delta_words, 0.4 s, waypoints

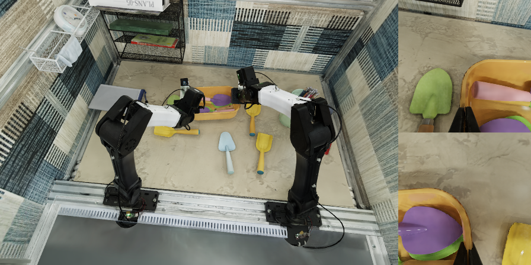R 191 772 650, -10 80 59, 100 8 6, 3. L -41 761 618, -4 55 84, 100 -5 8, 3. Camera 845, 2 86 51, 100 -2 0

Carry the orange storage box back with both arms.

R right 67 up 61 away 46 tipaway 3 ccw 1 close 3 L right 71 up 64 away 61 tipaway 2 cw 1 close 3
